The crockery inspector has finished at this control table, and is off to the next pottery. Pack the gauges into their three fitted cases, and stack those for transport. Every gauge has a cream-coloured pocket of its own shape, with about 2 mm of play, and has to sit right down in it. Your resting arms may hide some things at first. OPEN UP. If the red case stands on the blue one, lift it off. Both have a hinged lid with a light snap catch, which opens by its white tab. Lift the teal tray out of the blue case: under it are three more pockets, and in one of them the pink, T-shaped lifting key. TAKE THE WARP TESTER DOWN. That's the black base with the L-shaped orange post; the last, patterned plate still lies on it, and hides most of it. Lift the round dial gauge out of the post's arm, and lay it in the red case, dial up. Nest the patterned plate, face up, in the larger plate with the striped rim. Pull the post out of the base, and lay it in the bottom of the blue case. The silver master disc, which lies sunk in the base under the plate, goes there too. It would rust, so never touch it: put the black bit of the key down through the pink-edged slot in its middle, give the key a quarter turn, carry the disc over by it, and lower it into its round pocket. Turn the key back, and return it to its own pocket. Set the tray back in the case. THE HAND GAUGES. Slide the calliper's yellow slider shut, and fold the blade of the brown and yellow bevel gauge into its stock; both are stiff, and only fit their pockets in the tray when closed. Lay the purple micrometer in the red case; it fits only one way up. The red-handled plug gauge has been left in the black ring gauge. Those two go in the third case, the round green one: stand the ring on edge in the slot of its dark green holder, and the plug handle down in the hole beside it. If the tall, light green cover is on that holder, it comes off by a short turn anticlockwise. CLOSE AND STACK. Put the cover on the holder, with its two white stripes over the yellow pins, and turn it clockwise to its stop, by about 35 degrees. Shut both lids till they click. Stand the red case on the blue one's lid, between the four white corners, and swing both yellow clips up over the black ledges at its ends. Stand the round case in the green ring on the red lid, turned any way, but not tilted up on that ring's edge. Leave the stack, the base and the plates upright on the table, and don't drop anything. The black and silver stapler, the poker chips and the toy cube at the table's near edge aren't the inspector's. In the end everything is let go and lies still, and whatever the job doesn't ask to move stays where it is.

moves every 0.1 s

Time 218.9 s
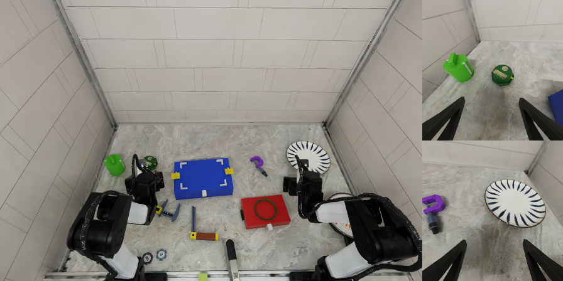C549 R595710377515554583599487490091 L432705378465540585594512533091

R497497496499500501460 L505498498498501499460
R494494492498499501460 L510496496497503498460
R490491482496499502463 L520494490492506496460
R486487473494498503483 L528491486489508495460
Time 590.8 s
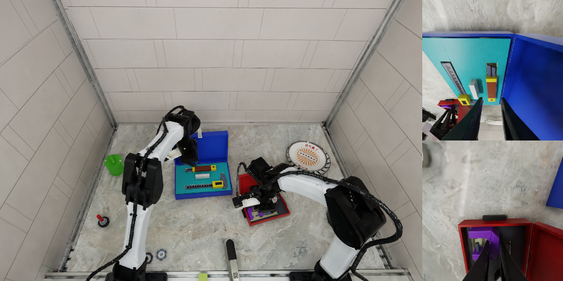C549 R545717344479598495476499597015 L485700388521598502491500600031

R503496497499500499504
R502496496
R502496496499500499490
R502496496
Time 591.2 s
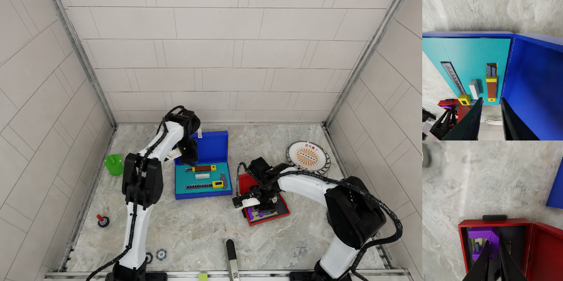C549 R545717344479598495475499597015 L485700388521598502491500600031

R502496496499500499504
R502496497
R501496499500500500490
R499496502
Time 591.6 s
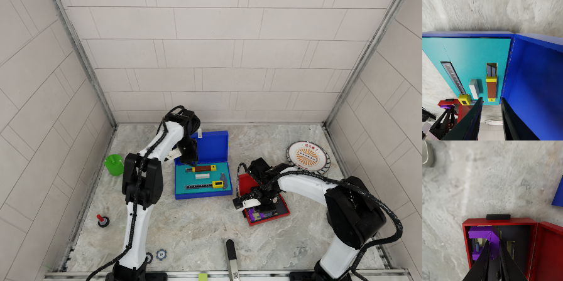C549 R546717343480598493475502597015 L485700388521598502491500600031

R499496502502500500504
R499497502
R499498504502500501490
R499499504
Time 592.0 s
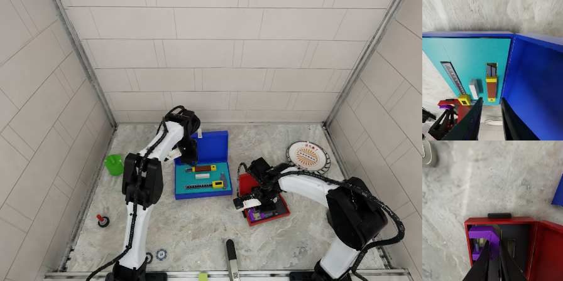C549 R546716342480598493475502597015 L485700388521598502491500600031

R499499504502501501504
R498499503
R498500503502500501490
R499501503
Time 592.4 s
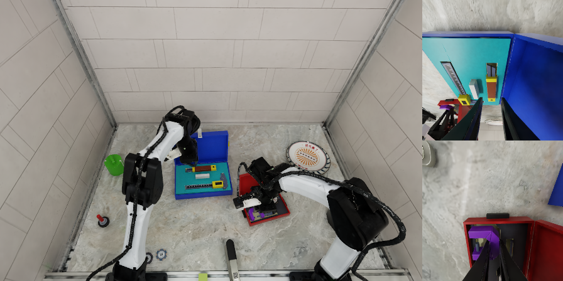C549 R546716343479598494475500597015 L485700388521598502491500600031

R500501502501500500504
hold
R500501499500500499490
hold
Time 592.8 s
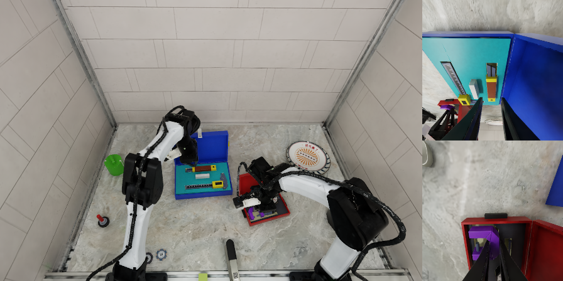C549 R546716344479598495476499597015 L485700388521598502491500600031

R501501499499500500504
hold
R500501499499500500490
R499502498
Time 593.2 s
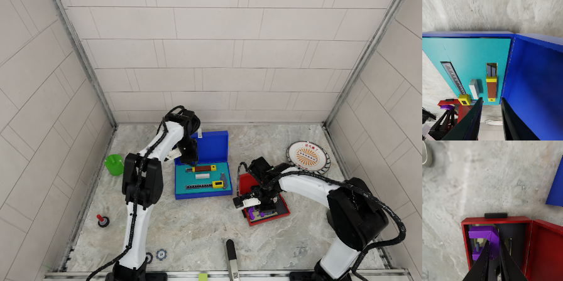C549 R546716344479598496476499597015 L485700388521598502491500600031

R500502497499500499504
R500505499
R500508499499500500490
R500510499
